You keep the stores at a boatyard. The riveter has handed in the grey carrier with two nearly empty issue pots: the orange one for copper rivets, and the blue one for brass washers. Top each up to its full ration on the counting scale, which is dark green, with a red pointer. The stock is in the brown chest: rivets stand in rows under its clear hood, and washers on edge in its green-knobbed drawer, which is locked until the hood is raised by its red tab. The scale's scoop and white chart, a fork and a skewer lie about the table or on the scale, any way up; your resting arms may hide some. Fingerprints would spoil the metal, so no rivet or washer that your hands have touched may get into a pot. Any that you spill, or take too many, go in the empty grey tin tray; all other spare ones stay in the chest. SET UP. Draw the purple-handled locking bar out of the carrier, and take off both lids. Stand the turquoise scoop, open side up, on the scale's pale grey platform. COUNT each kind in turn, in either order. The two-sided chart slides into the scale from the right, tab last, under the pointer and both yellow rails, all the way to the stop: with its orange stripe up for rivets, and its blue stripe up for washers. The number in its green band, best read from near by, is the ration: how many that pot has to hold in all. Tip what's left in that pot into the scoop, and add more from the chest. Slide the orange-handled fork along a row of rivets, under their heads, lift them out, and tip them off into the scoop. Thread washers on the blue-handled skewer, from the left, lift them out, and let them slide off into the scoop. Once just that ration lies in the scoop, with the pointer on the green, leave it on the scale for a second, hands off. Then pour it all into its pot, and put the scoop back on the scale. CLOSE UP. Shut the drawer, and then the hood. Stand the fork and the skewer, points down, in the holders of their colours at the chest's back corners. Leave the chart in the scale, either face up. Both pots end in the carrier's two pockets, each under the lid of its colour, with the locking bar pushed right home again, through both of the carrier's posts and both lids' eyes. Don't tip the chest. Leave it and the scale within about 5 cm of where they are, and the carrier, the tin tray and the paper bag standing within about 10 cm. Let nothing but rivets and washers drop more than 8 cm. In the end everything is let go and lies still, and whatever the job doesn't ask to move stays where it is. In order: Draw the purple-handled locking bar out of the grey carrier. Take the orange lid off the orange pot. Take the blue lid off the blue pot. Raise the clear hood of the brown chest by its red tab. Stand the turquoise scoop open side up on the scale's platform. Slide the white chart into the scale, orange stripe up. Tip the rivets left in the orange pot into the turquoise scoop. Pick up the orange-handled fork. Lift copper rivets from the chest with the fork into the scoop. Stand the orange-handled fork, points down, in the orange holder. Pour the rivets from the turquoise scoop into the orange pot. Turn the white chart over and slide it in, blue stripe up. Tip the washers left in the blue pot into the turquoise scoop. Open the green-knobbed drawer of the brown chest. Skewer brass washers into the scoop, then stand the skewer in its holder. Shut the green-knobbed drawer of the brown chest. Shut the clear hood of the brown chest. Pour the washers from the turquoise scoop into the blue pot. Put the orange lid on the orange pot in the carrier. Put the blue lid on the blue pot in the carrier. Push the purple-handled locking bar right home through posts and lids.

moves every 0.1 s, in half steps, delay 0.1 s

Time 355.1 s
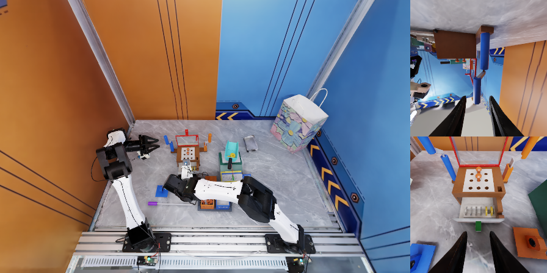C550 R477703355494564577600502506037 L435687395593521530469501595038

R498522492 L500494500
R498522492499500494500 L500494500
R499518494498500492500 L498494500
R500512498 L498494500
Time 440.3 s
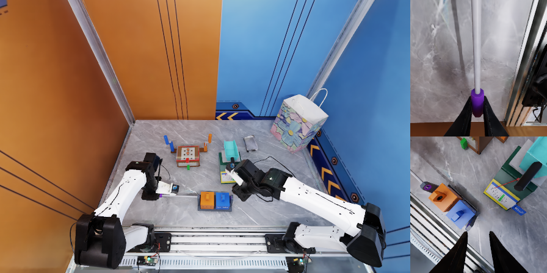C550 R533684328472591531574500567035 L442700325501600501495501400016

L534500495
L522500496
L511500496
L504498497
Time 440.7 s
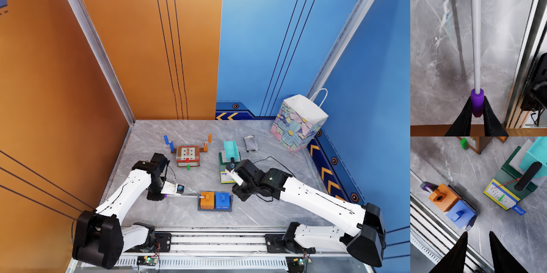C550 R533684328472591531574500567035 L447700324501600501495501400016

hold
hold
hold
L516498497
L532500496
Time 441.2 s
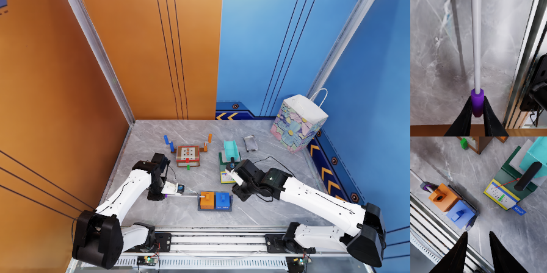C550 R533684328472591531574500567035 L448700324501600501496501400016

L544500497
L546500497
L546500497
L546500497
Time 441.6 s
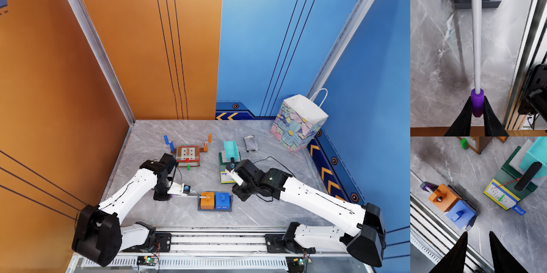C550 R533684328472591531574500567035 L455699324501600501495501400016

L548500496
L548500496
L549500498
L549502498
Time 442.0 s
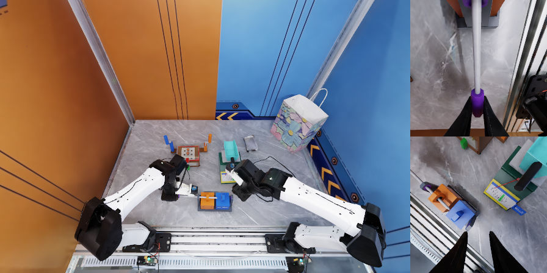C550 R533684328472591531574500567035 L463699324501600501495501400016

L549502498
L549502500
L547500501
L547500501
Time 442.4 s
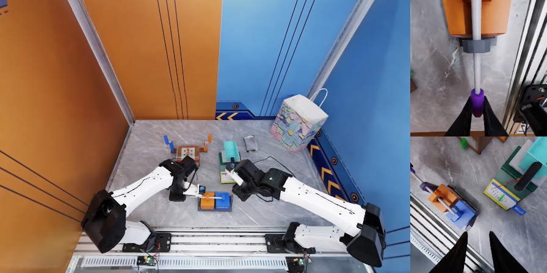C550 R533684328472591531574500567035 L471699323501600501495501400016

L531502500
L516502501
L504502501
hold
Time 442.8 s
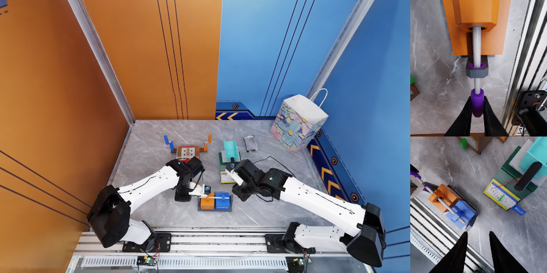C550 R533684328472591531574500567035 L476699323501600500496500400016

hold
hold
hold
hold
hold
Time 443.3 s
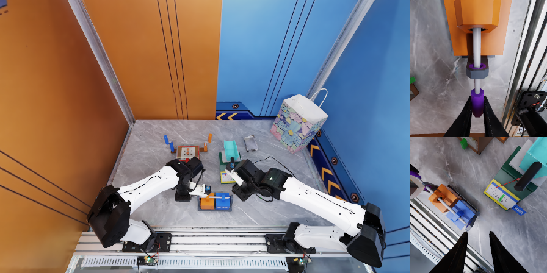C550 R533684328472591531574500567035 L476699323501600501497501400016

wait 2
L516500501500498498490
L533500500
L547498499
L553498498
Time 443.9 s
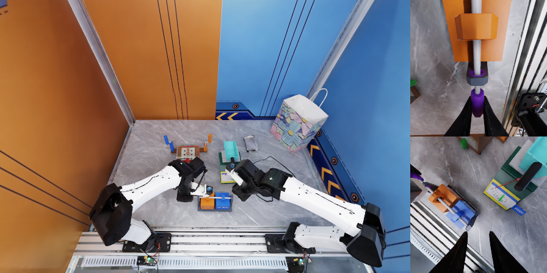C550 R533684328472591531574500567035 L479699323501600500497500400016

L536498497
L520498498
L508498498
L508498498
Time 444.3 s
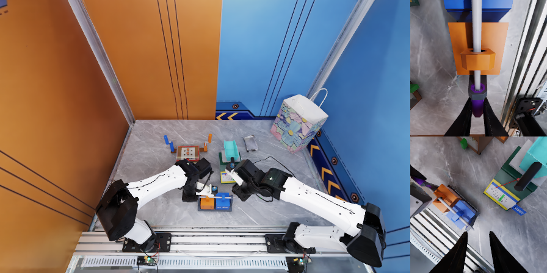C550 R533684328472591531574500567035 L483699323500600500498500400016

L508498498
L508498498
L508498498
L508500498
L508500500
L508500500
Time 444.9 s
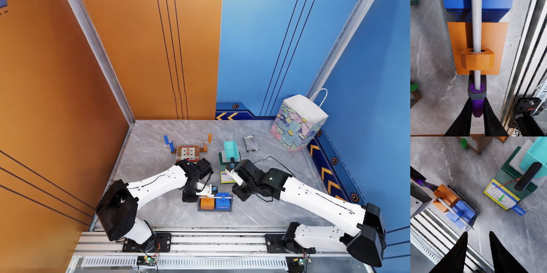C550 R533684328472591531574500567035 L483699322500600500499500400016

L506500501
L506500501500502498514
L506500501500502498506
L506500501
L493500504
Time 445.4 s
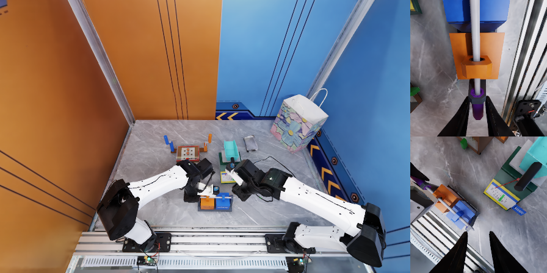C550 R533684328472591531574500567035 L486699322503600500497501400024

L484502501499498506500
L484500499499498506500
L484502499499498506500
L484502499499498506520
L488502500501498506520
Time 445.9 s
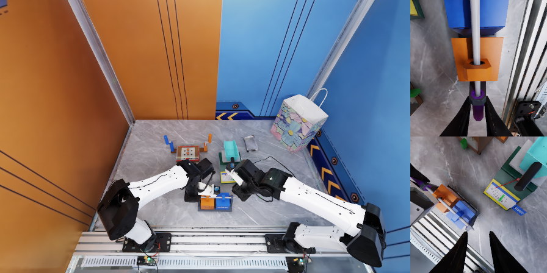C550 R533684328472591531574500567035 L486699322503600500497500400030

L490502500501500504511
L494500499
L496500499
hold
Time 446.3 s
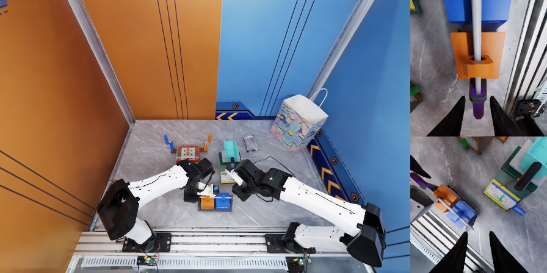C550 R533684328472591531574500567035 L485699322502600500497500400041

L498486498
L498472498
L500456500
L503444504
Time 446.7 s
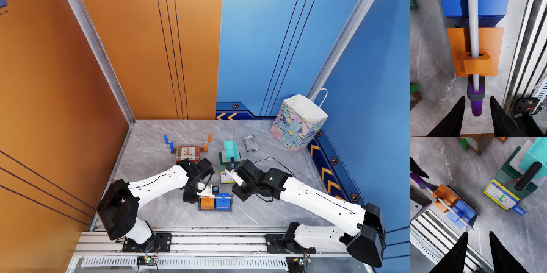C550 R533684328472591531574500567036 L484698322500600499498499400041

R509484504 L502430502
R520466508500502500500 L498422498
R533444512 L497440496
R545432511 L495462495
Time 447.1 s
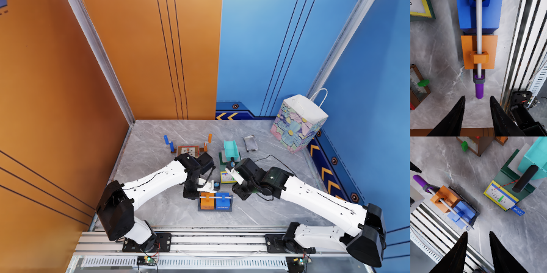C550 R534681329471591531575501567036 L485689323502600501498501400041

R546438503 L492484491
R542448496 L497490496
R530476488495496495500 L500490500
R522492485495496495500 L502490502
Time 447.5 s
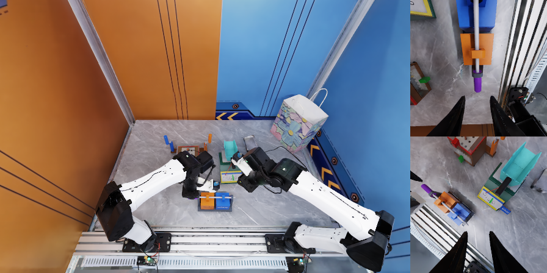C550 R538670333471589534576500565036 L484687322500600499498499400041

R515502485495496495500 L502490502
R512500489 L505490503
R511498492 L502492502
R509498494 L502496502
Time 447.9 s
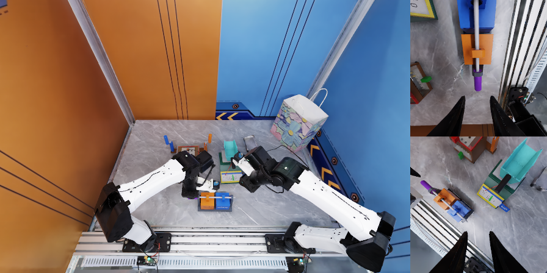C550 R540670332472591532575500566036 L484686322501600500497500400041

R507496494
R505496497
hold
hold
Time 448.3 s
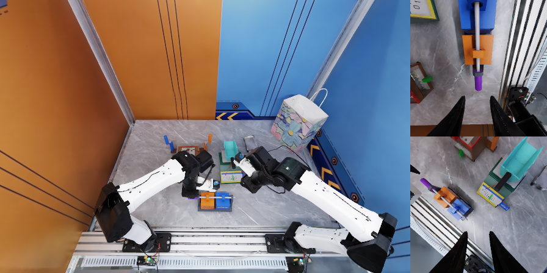C550 R541670331472591531575500567036 L484685322502600501497501400041

hold
hold
hold
hold
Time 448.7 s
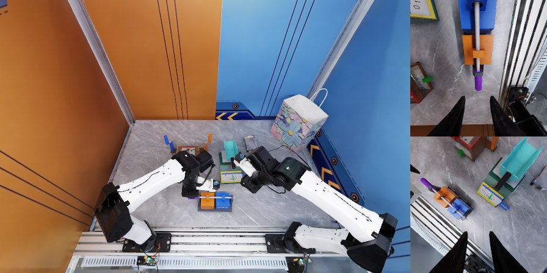C550 R541670331472591531574500567036 L484685322502600501497501400041

hold
hold
hold
hold
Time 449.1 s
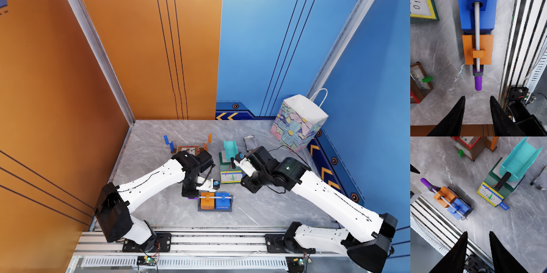C550 R541670331472591531574500567036 L484685322502600501497501400041

hold
hold
hold
hold
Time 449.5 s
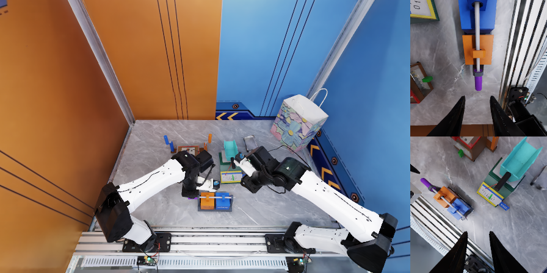C550 R541670331472591531574500567036 L484685322502600501497501400041

done
